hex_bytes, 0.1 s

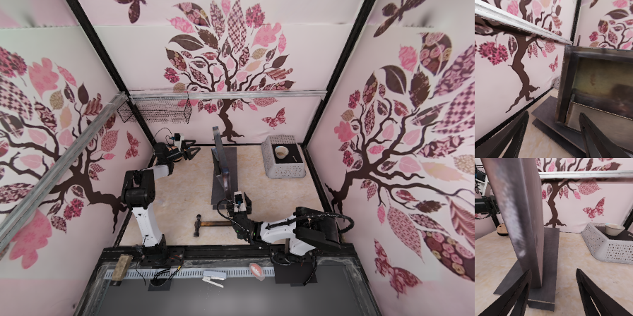R -7 714 361, -13 7 99, 99 -4 14, 67. L -247 654 649, 86 -4 50, 50 -9 -86, 76. Camera 899, -1 76 65, 100 1 0

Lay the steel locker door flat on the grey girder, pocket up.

80179480484E80B7FE4C482D7F686379B823811377
